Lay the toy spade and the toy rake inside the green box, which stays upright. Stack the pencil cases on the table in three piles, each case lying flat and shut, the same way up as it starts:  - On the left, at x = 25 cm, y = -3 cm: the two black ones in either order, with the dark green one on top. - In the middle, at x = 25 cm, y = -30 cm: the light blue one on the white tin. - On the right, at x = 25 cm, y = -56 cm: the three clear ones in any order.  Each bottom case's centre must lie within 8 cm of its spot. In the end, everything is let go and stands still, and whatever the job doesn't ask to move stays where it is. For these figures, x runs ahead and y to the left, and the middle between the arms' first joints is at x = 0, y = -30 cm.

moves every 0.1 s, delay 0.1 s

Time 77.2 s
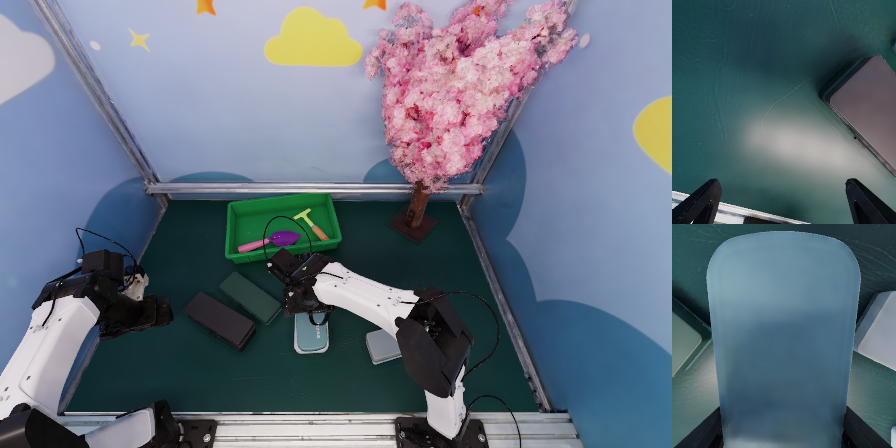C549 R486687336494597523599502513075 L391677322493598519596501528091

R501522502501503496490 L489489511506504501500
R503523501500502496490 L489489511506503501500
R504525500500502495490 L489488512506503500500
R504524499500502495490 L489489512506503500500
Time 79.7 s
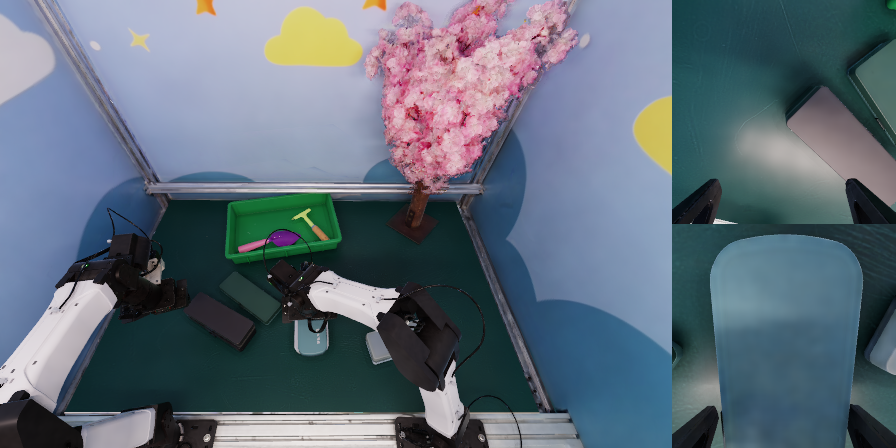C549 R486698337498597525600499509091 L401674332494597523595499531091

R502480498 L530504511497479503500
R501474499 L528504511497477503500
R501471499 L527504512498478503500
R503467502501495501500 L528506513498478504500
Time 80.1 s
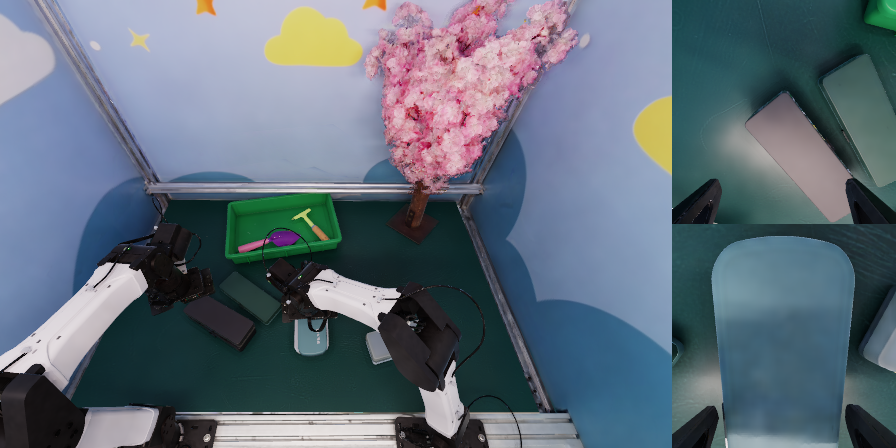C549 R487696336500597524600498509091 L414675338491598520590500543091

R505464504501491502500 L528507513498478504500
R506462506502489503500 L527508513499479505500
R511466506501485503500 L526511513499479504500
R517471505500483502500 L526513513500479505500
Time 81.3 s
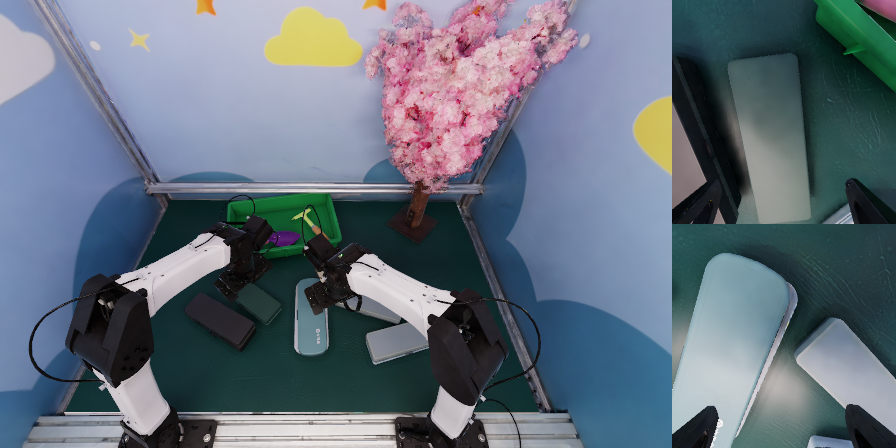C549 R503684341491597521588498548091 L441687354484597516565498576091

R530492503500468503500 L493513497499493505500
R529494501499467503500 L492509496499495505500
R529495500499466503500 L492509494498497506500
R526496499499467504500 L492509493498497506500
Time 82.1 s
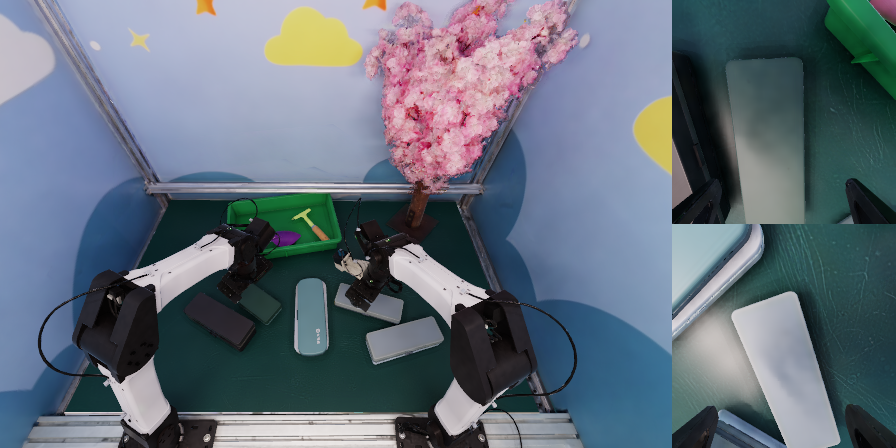C549 R523686346484598512557499582091 L441690354482597516560498580091

R507502498499483504500 L497503494498499503500
R504501497498487504500 L499501496
R501504496498488504500 L500499498
R500506496497489504500
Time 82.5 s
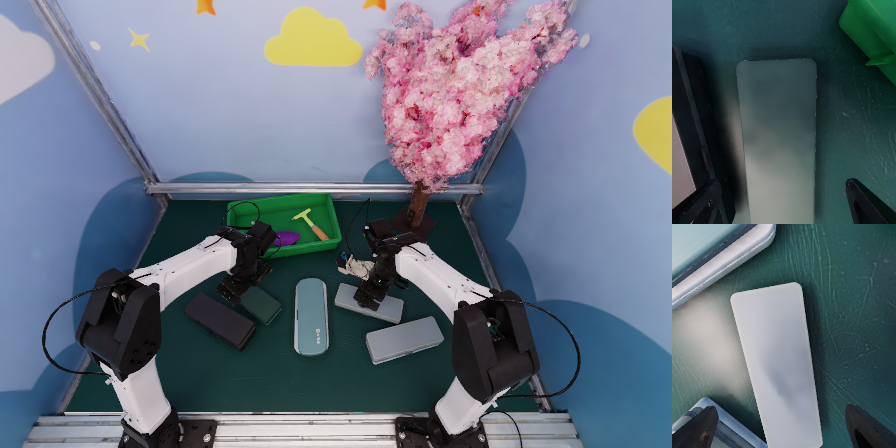C549 R526687347482598511545498589091 L440691353478597514559501581091

R500509496497489504500
R500510497497489504500
R499509497498489505500
R498506497498492505500
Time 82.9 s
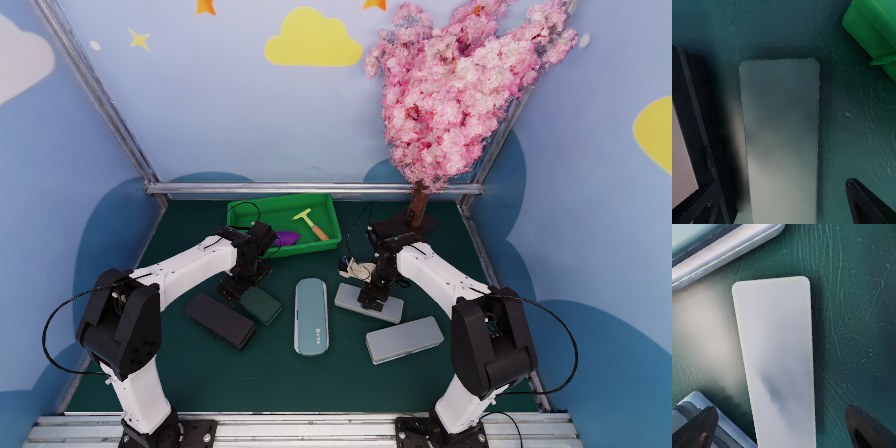C549 R527689347482598509537499593091 L439691353478597514559502581091

R496503497498494505500
R496501497498496505500
R496501497498497505500
R496501497498498504500
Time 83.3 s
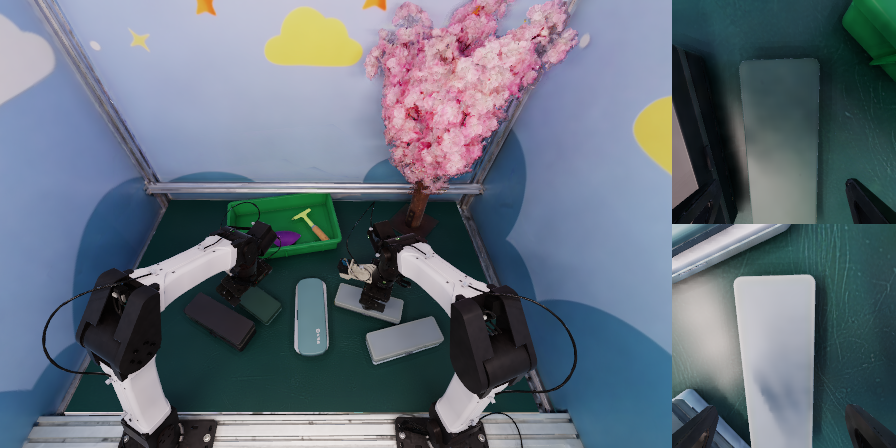C549 R527690347481598508533498594091 L439691353478597514559502581091

R496501496497498504500
R497501496497499504500
R498501497498499503500
R499500498
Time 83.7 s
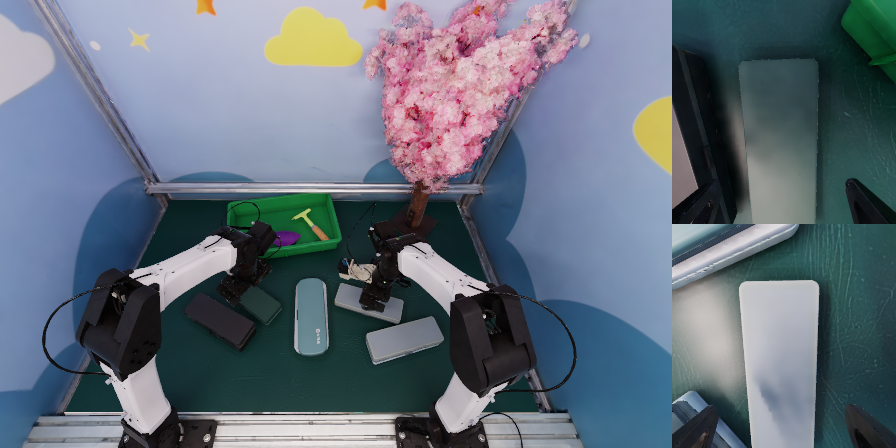C549 R527690347478597507531501595091 L439691353478597514559502581091

R499500498
hold
hold
hold
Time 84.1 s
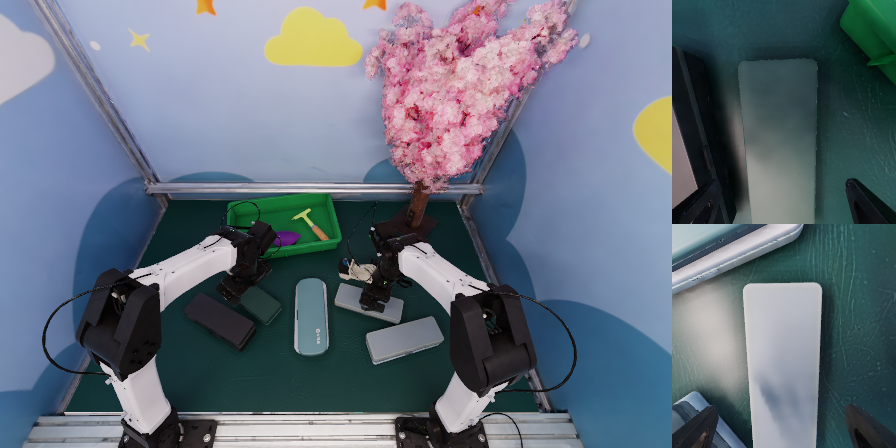C549 R526690346476597506531502595091 L440691353478597514559502581091

R500507504501500500500 L502507500501499499500
R500514507503499500500 L503514500502496498500
R500520507 L503520500502496499500
R500521506 L501525498501497499500
R500519507 L500525498
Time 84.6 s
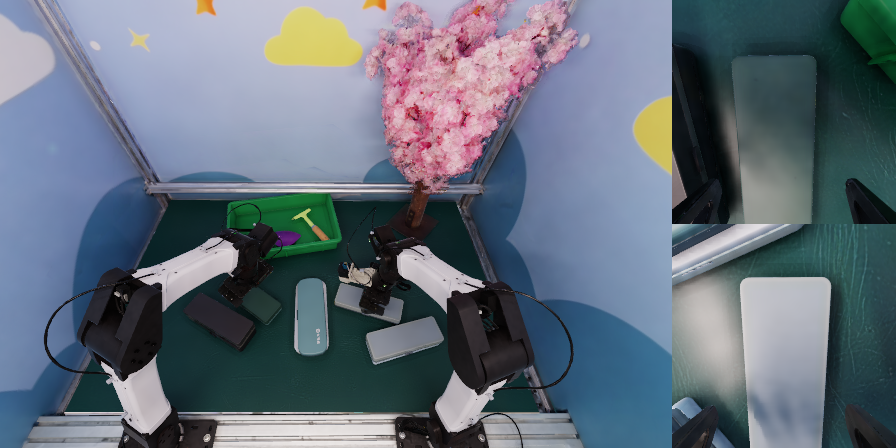C549 R526695346476597505530502595091 L440694353478597515557500582091

R500517507 L499524499
R500516507502501500500 L500521500
R500516505 L499520499500499500500
R501513504501501500493 L499518498499499500493
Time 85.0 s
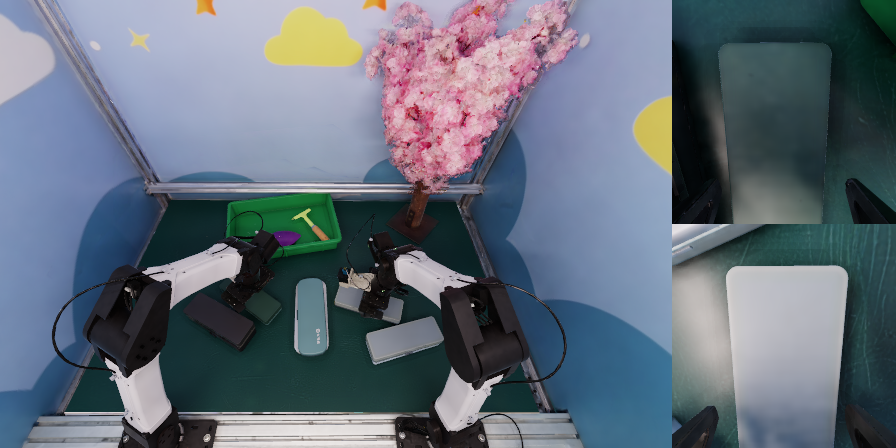C549 R526700346476597505530502595091 L440700353478597515557500582091

R501512503501501500493 L498516496499499500493
R501507503501501500461 L497512495499499500461
R501504503500501500465 L497508495499499500465
R502502500499501499481 L497506495498500501481
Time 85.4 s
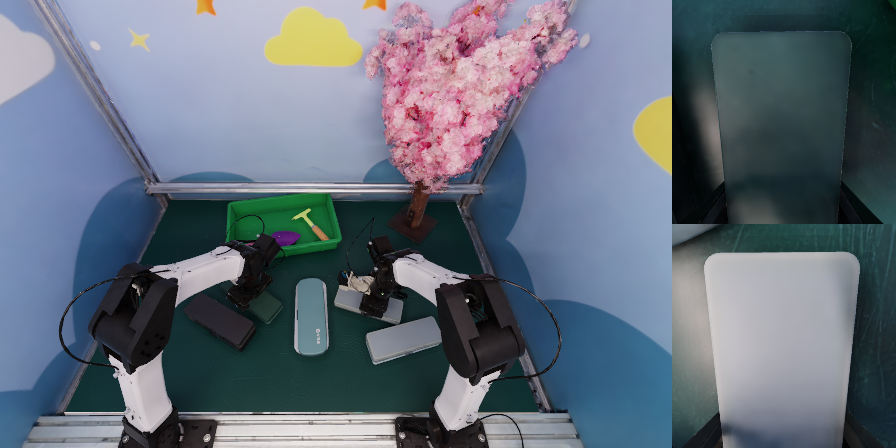C549 R527704345476597505530502595069 L440703353478597514556501583068

R503502498498500499482 L497506493498500501483
R504487495497499499482 L496492492497499501483
R504472493496497498482 L495478491497499501483
R506453489496491498490 L492463488497498502490
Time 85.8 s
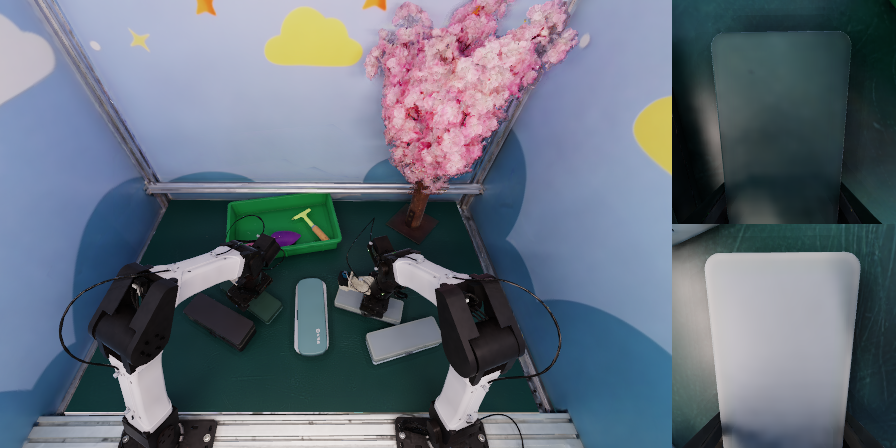C549 R527703345477597503529504596068 L440703352477597513556502583068

R507437488497486499490 L491449489498497501490
R514430481501481501490 L487439489501496500490
R521430473502478502490 L482434488503495499490
R527453461501478502490 L477452480502495499490
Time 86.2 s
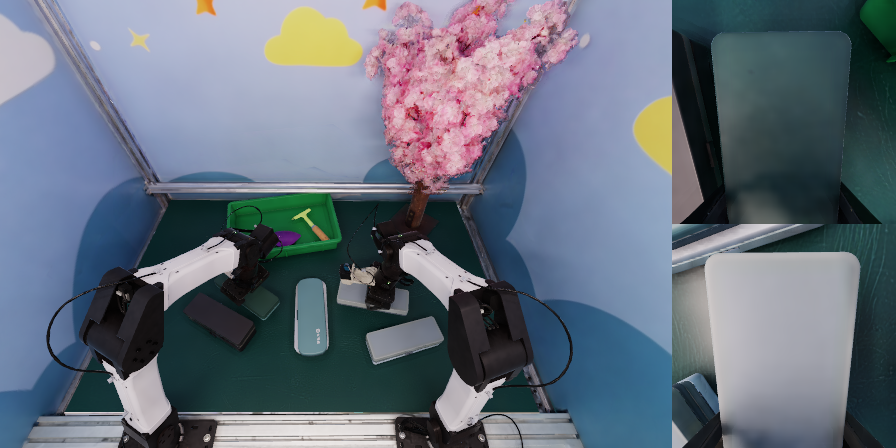C549 R529688343477597500517504598068 L439691351477597511556504583068

R529474456500479501490 L472471474501495499490
R529492454499480501490 L470487469500496500490
R520498464498485500490 L478495475
R520499470500484501490 L480500477501498499490
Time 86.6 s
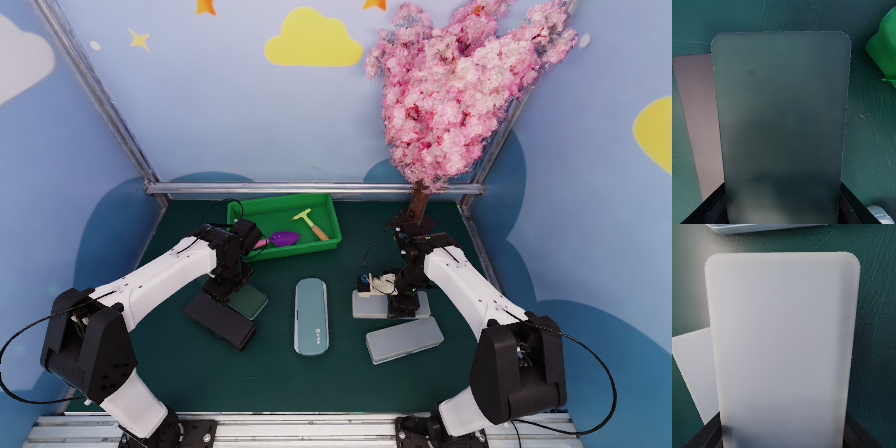C549 R538681332476597496500504600068 L432681345477597512552501585068

R519499475503484501490 L481503481502499499490
R522501473503485501490 L479505479503499499490
R518498477503487501490 L484502485504500498490
R512501483503489501490 L489504491504500498490
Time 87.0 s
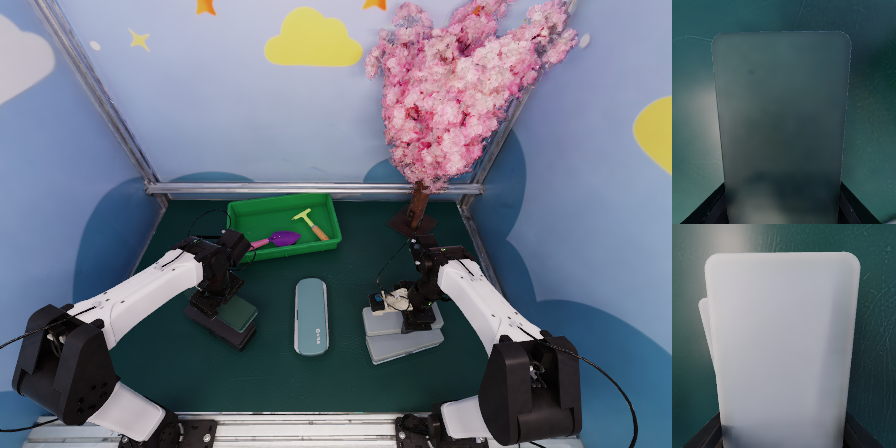C549 R545683325476597493487503599068 L427683337476597511550503587068

R508504486501491500490 L493507494503501499490
R506506488501492500490 L494509496
R505505493502494500490 L495508496501501499490
R505503496503495500490 L495505497
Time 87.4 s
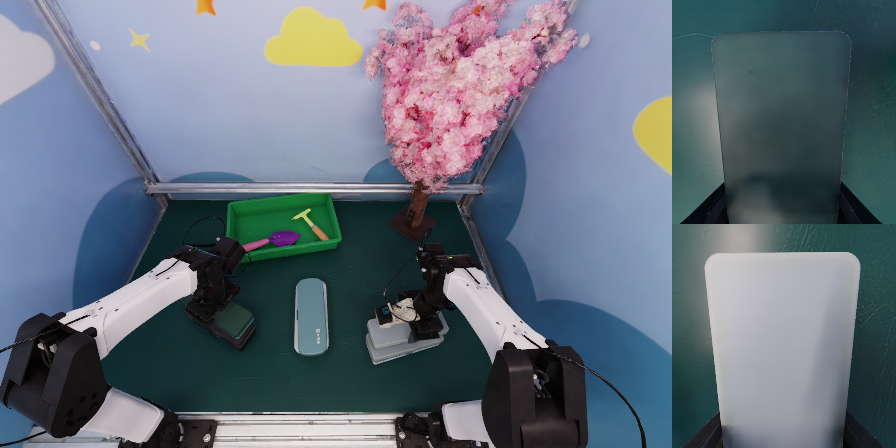C549 R547686320476597491478504598068 L425686335476597511550502587068

R505502497503496500490 L495504497
R505502497503497500490 L495505496
R505502497502497500490 L495505495
R504500497502498500490 L496502497502501499490
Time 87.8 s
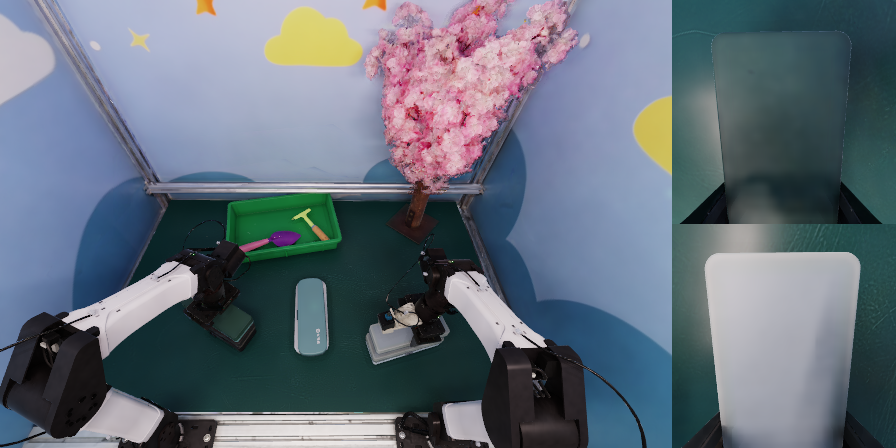C549 R549688319476596490475504597068 L424689334476597510550503587068

R502497499 L496500499
R501496499 L497498500
R501496499 L497498499
R501496498 L497498498
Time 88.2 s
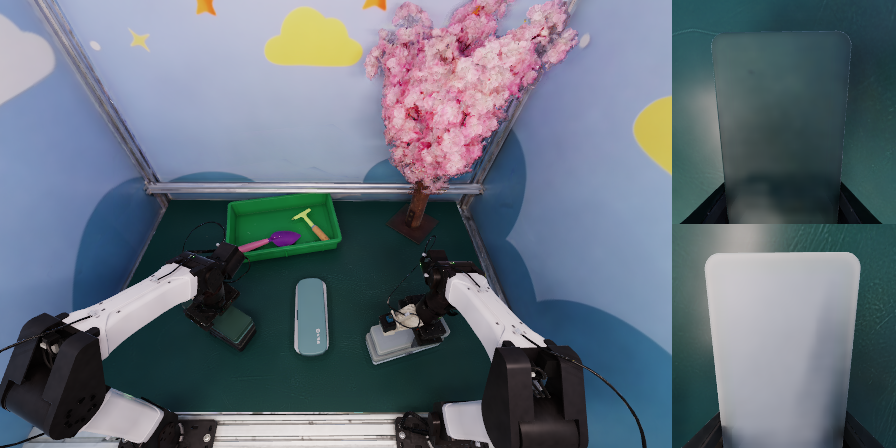C549 R549689319476596490474503596068 L424690334476597511550503586068

R501496498 L497498498
R501496498 L497498499
R501497498 L498499500
R501499498
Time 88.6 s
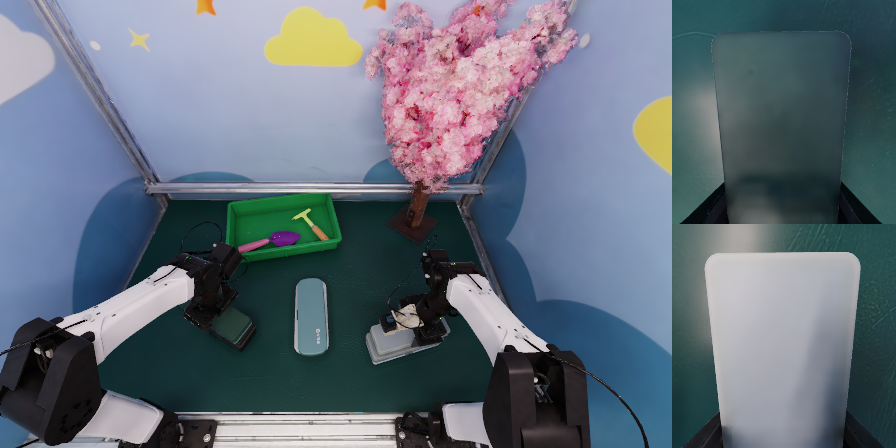C549 R549688319476597492473501596068 L423689333477597512550501586068

R501500498
R501500498
R500500498
hold
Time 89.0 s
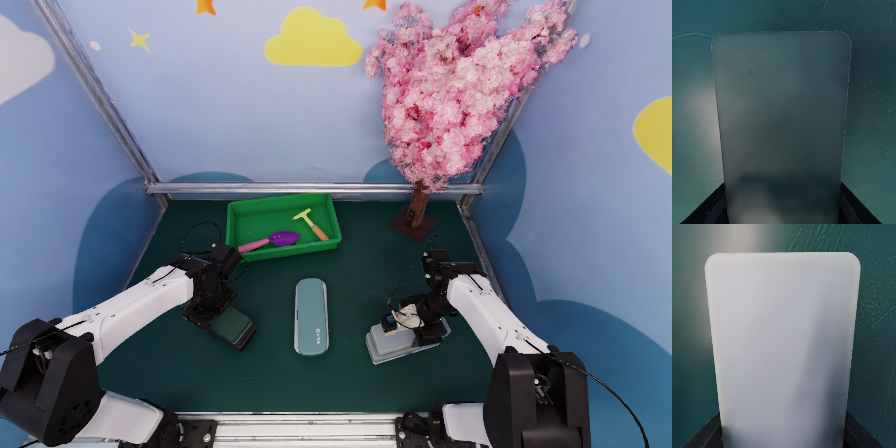C549 R549688319476597492474501596068 L423689333477597512551501586068

hold
hold
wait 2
R501510502 L503507500499501500490
R502520503500499500490 L506515501499502500490
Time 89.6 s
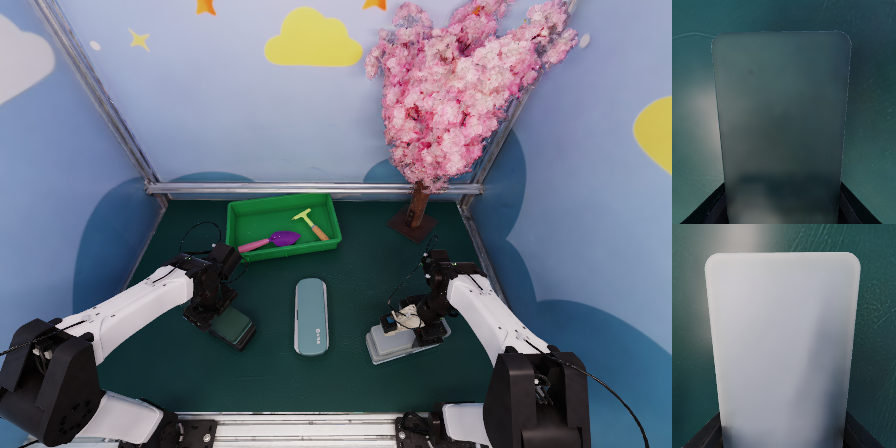C549 R549688318476597491474502596068 L423689333477597512551501586068

R502519501499499499524 L505515499498502501525
R502514501498499499524 L504512498497502501525
R502501502499500499519 L503501498498502501519
R502493501 L503492498
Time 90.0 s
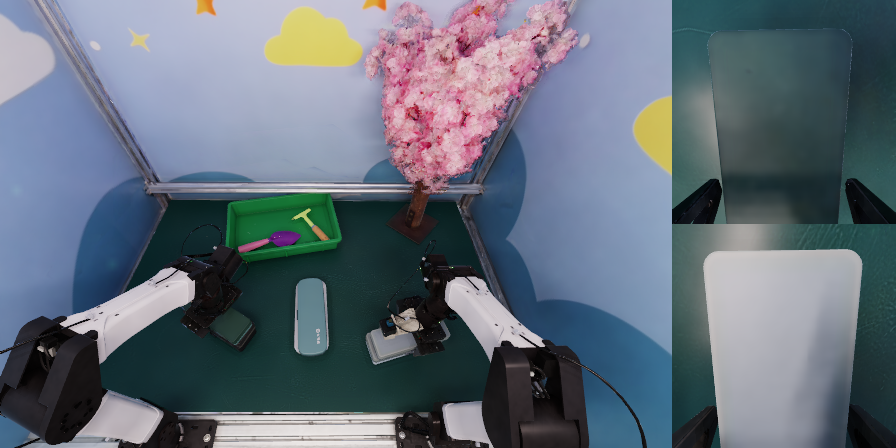C549 R549691317476596489473504596091 L423691333477597512551501586091

R501483500 L502487497498502501500
R501474500 L502482497498502501500
R502469501501506500500 L500475498498505500500
R502469500501513499500 L497471497498509501500
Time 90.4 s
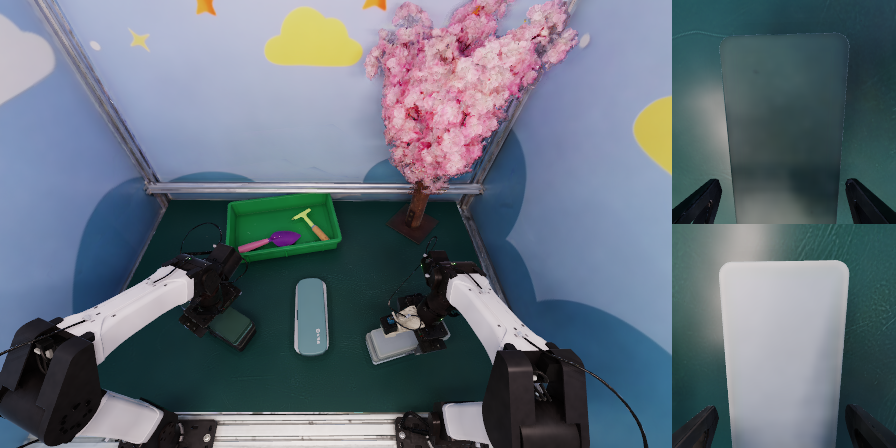C549 R549687317476596489473504596091 L423689333477597511552502586091

R504470499499520499500 L496467497498512500500
R505470500498525500500 L495465496498515501500
R509470502499527500500 L491466496498516500500
R512471503499528500500 L488468496499517500500
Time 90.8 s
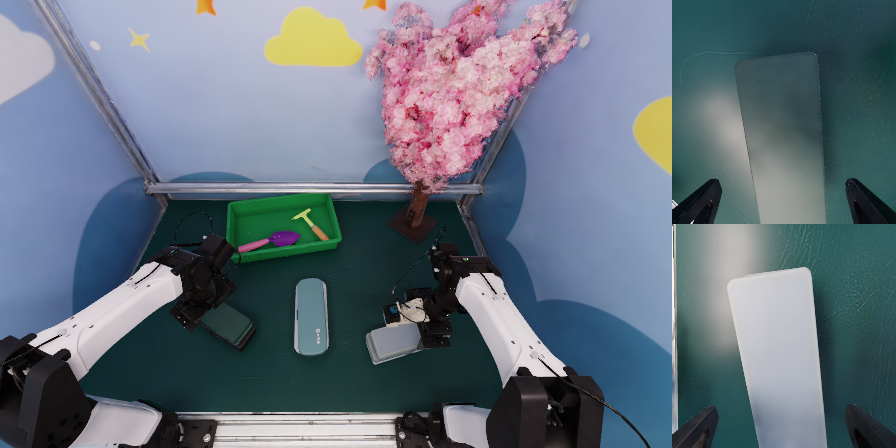C549 R551678318475597495490503599091 L422679333479597515560501580091

R516474505500529500500 L481477494498517500500
R520478508501529500500 L477484492497518501500
R525485512502529500500 L474491495499519501500
R528489516504528500500 L474496498500520500500
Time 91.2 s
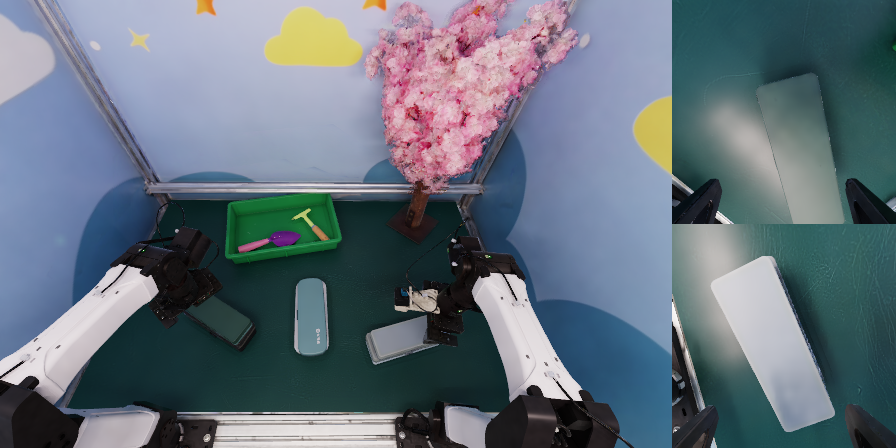C549 R556671319476597502518502598091 L415671332481597518570501571091

R530494517503527500500 L473500497500521500500
R531497517503526500500 L473501498500522500500
R532499518503526499500 L474501498500522500500
R533500519503526499500 L474501498500522500500
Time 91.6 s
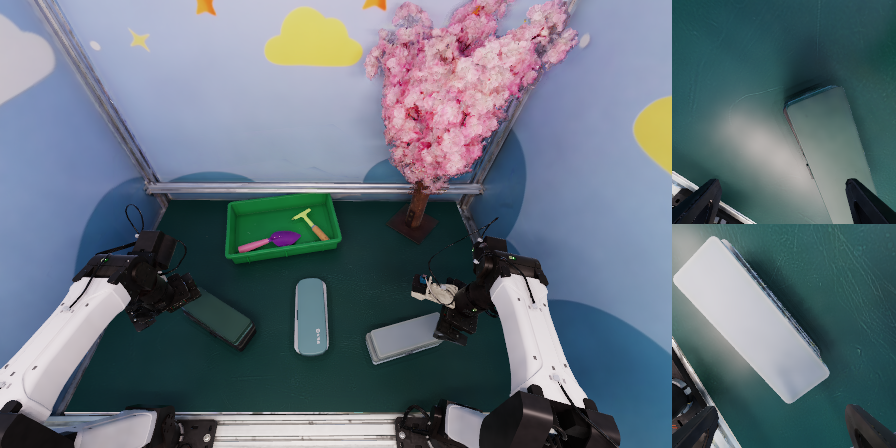C549 R566669320477597508545503589091 L404671329484597519580501560091

R534500520503527499500 L474502499501523500500
R534500520504526498500 L475502500501522500500
R526499518504519498500 L484502502501519500500
R523500515504516498500 L488502504501517500500
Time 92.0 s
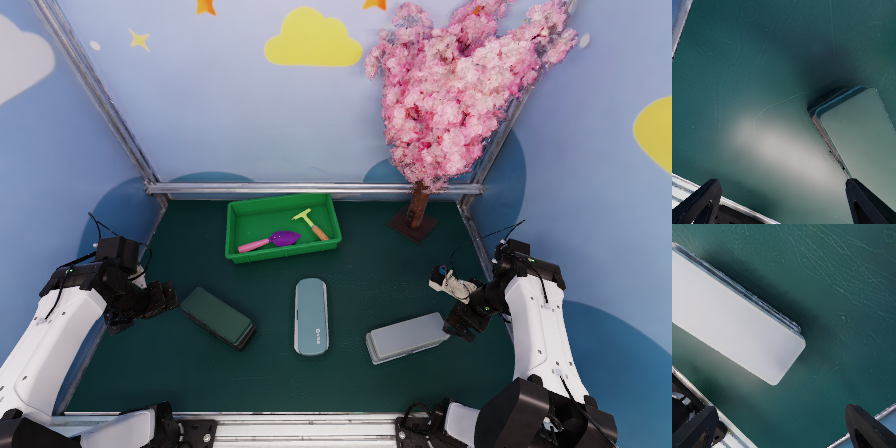C549 R574670322480597514566503575091 L394671326487597520588502548091

R521501514503515498500 L490503504501515499500
R521501513503515498500 L488504503501513499500
R519502512502513498500 L489504504501512499500
R515502511502510498500 L494504505501510499500
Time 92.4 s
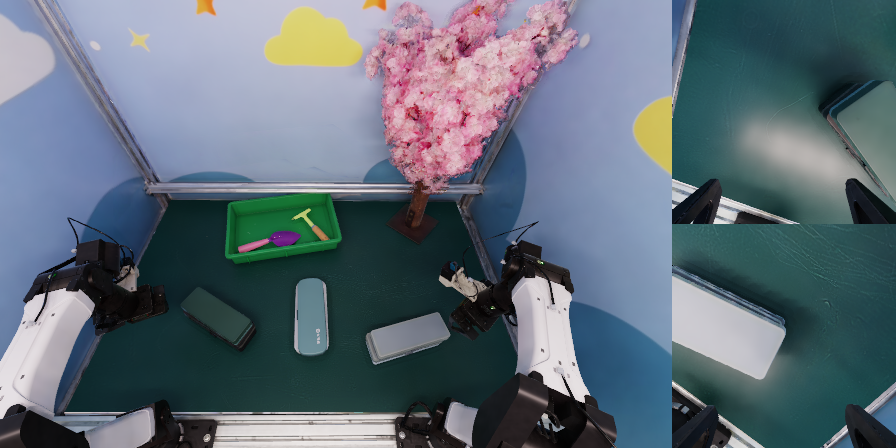C549 R579670323482597517576503565091 L389672325490597521593502537091

R514503510502509498500 L496504506502509499500
R513504510502509498500 L496506505501508499500
R514506509502509499500 L494506505501507499500
R513507508501510499500 L493506505502507499500
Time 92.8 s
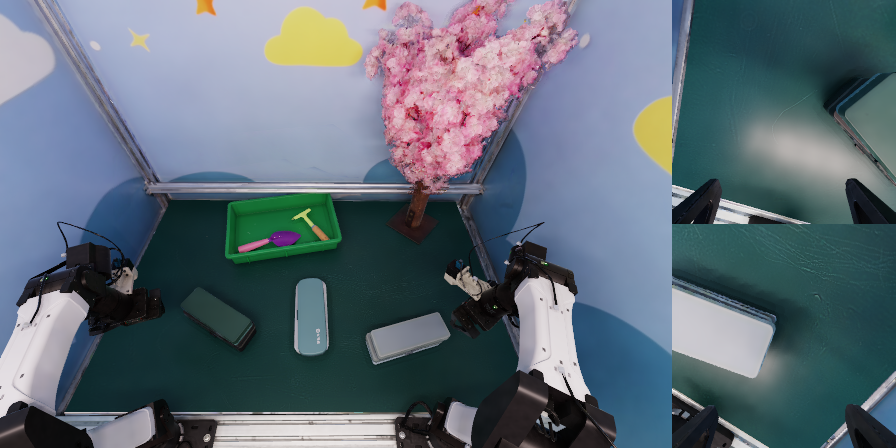C549 R581671324484597518581502559091 L387673324491597522595502531091

R512508507501509499500 L494506506502506499500
R509507507501506499500 L497505506501505499500
R508506507501504499500 L500503507502504499500
R507505507501503499500 L501502508502503499500
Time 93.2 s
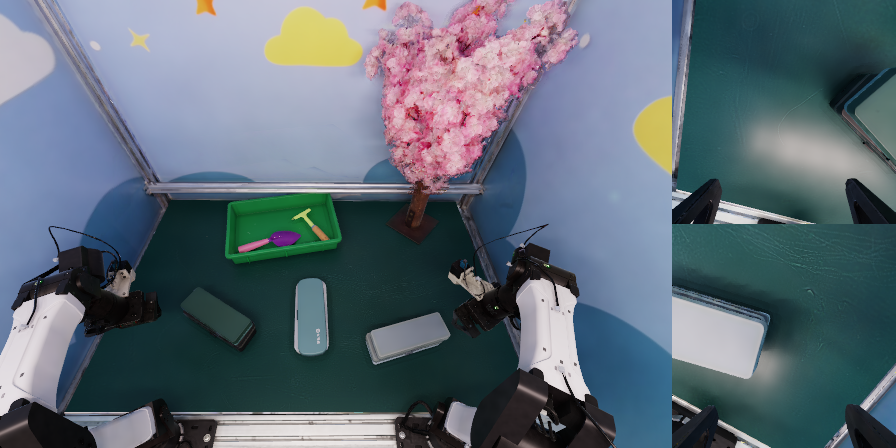C549 R583672323485597519584503553091 L385674323492597522596502527091

R507505507501503499500 L501503507
R507505507 L500502507
R507505507 L500502506
R505504506 L500502504
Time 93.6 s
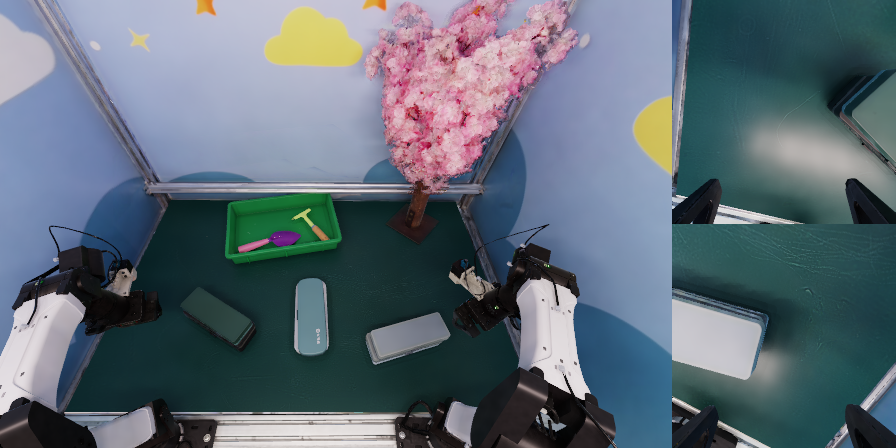C549 R583672324485597519585503552091 L386674324493597523597501525091

R504502504 L500501502
R502500502
hold
hold
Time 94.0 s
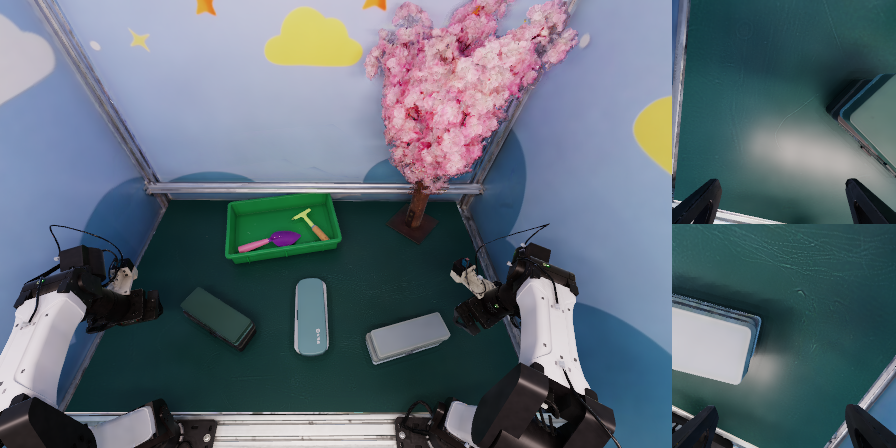C549 R585673325486597520586502551091 L386674325494597524597500525091

hold
hold
hold
hold
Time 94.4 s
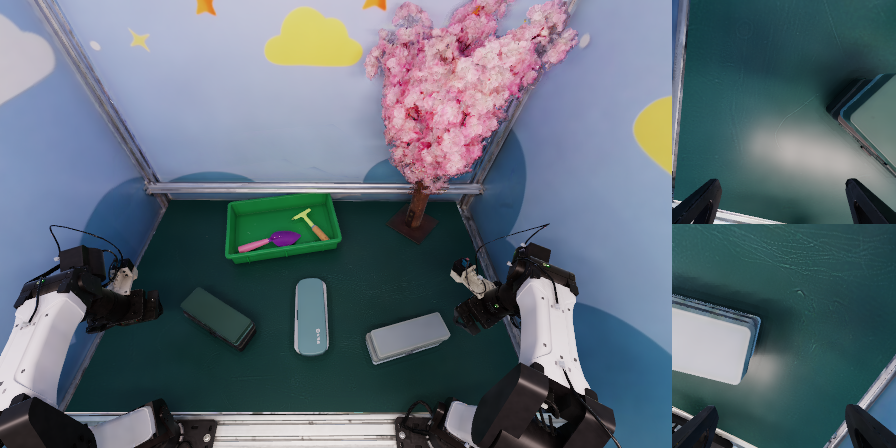C549 R585673325486597521586501551091 L386674325494597524597500525091

hold
hold
hold
hold
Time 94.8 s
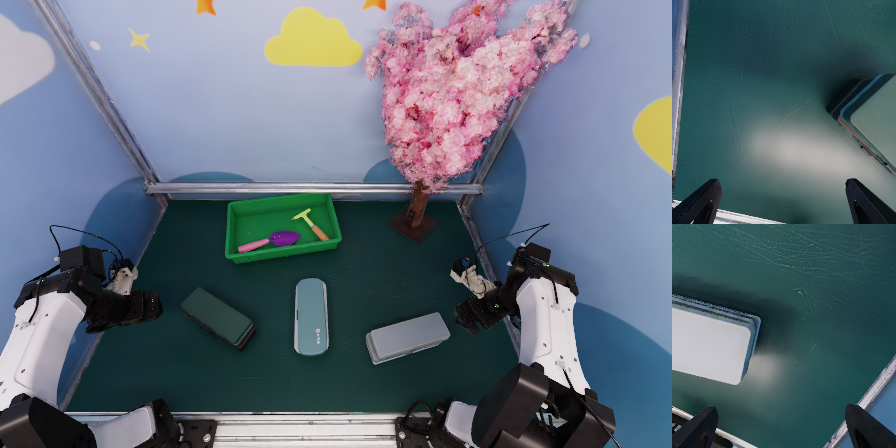C549 R585673325486597521586501551091 L386674325494597524597500525091

hold
hold
hold
hold
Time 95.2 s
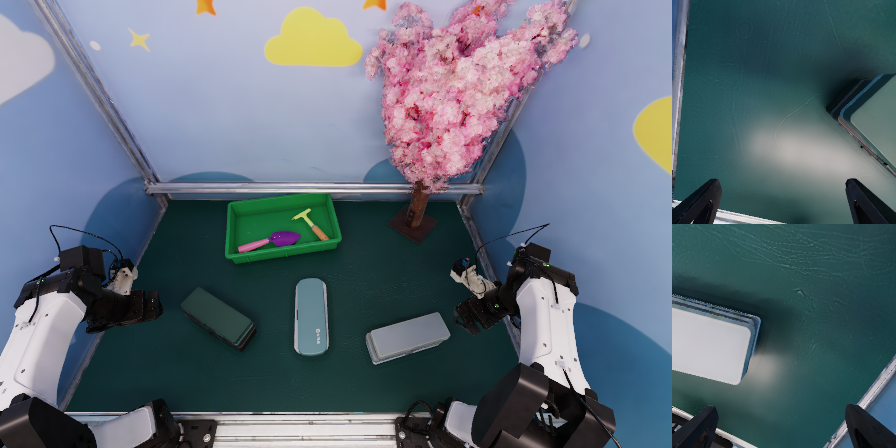C549 R585673325486597521586501551091 L386674325494597524597500525091

done
